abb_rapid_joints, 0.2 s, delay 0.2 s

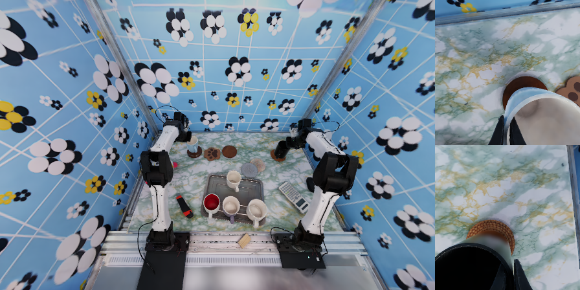R joints -11 122 104 -46 0 -5, 511 -404 115, 42 -8 -90, -12 -99 4, 7. L joints -2 131 121 -54 1 4, 553 284 128, 43 -3 -90, -11 -99 -1, 7. Camera -46 67 798, 64 1 -77, 0 -100 -1
T_ROB_R: MoveAbsJ [-11.1,122.5,104.4,-46.0,-0.5,-4.9], vmax, fine, tool0;
T_ROB_R: g_MoveTo 7.3;
T_ROB_L: MoveAbsJ [-1.7,131.2,121.3,-53.6,1.3,4.2], vmax, fine, tool0;
T_ROB_L: g_MoveTo 7.2;

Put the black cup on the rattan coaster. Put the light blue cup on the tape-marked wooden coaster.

T_ROB_R: MoveAbsJ [-11.2,123.4,100.6,-40.7,-2.5,-5.1], vmax, fine, tool0;
T_ROB_R: g_MoveTo 0.0;
T_ROB_L: MoveAbsJ [-1.6,131.5,116.9,-48.5,1.9,4.2], vmax, fine, tool0;
T_ROB_L: g_MoveTo 0.0;
